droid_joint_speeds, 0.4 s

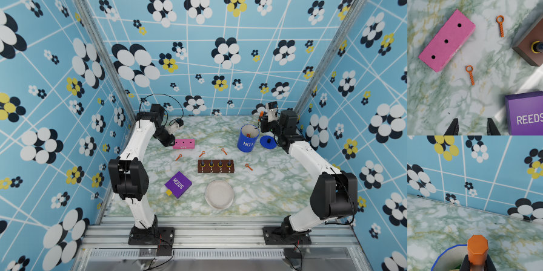R joints 4 91 69 1 -12 -4, 495 -235 264, 90 27 -34, 28 -96 0, 13. L joints -4 106 102 -71 15 44, 398 234 187, 22 -27 -94, -76 -65 1, 27. Camera -116 65 884, 62 0 -78, 0 -100 -1

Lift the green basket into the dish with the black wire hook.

[0.01, 0.00, 0.01, 0.00, 0.00, 0.00, 1.00, 0.00, 0.00, 0.00, 0.00, 0.00, 0.00, 0.70]
